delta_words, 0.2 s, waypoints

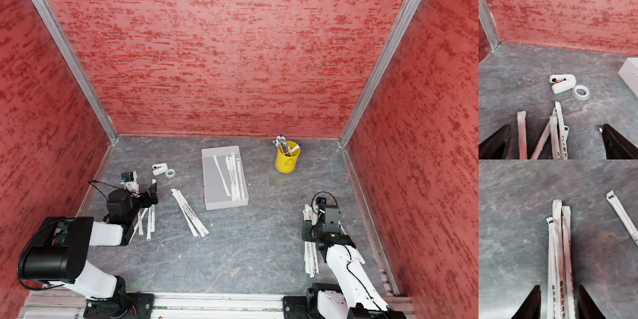R 275 832 363, 7 83 55, 99 0 -13, 33. L -358 798 512, 0 34 94, 100 -8 3, 89. Camera 894, 1 78 63, 100 -1 0

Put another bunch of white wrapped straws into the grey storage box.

R right 0 open 19 L right 0 open 1
